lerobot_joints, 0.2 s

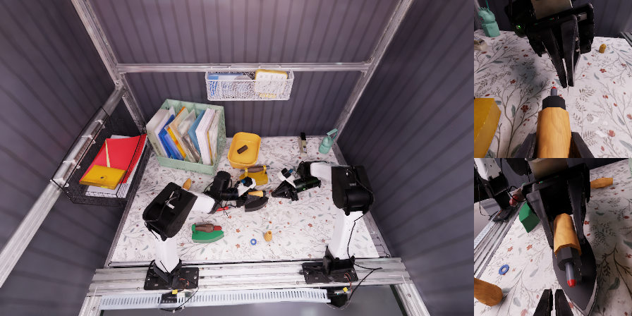R joints 4 118 72 -66 -72 -96, 297 -124 105, -18 94 -28, 95 9 -29, 1. L joints -33 109 46 36 46 21, 303 -40 99, 13 -95 -30, -99 -13 1, 28. Camera -118 57 883, 63 -2 -78, -4 -100 0
{"right_j1.pos": 4.0, "right_j2.pos": 117.5, "right_j3.pos": 71.6, "right_j4.pos": -66.3, "right_j5.pos": -71.6, "right_j6.pos": -96.2, "right_grip.pos": 1, "left_j1.pos": -32.7, "left_j2.pos": 108.8, "left_j3.pos": 46.2, "left_j4.pos": 35.8, "left_j5.pos": 46.0, "left_j6.pos": 20.8, "left_grip.pos": 32}

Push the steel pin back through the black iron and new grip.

{"right_j1.pos": 3.0, "right_j2.pos": 117.8, "right_j3.pos": 71.8, "right_j4.pos": -63.4, "right_j5.pos": -71.0, "right_j6.pos": -95.4, "right_grip.pos": 2, "left_j1.pos": -32.9, "left_j2.pos": 108.8, "left_j3.pos": 46.2, "left_j4.pos": 35.4, "left_j5.pos": 46.4, "left_j6.pos": 20.7, "left_grip.pos": 20}
